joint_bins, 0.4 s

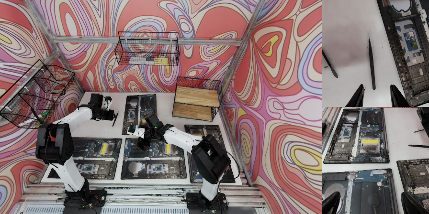R joints 43 103 68 -14 -36 -33, 268 75 119, 1 79 -62, 100 -1 0, 92. L joints -2 107 77 -31 9 7, 457 268 84, 47 -17 -87, -18 -98 9, 35. Camera -85 -71 846, 64 1 -77, 2 -100 1

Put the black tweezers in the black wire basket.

128 128 128 129 128 129 255 123 151 155 123 116 123 95
